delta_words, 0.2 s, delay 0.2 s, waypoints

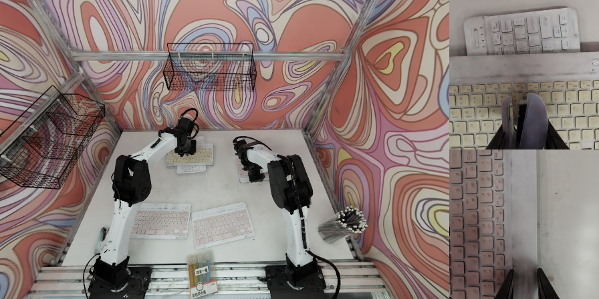R 171 777 456, 41 91 9, 10 6 -99, 26. L -189 746 601, 0 90 43, 100 -1 0, 36. Camera 797, 0 78 63, 100 0 0

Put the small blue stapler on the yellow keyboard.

R right 4 down 2 tipright 1 close 7 L right 0 tipaway 0 close 7
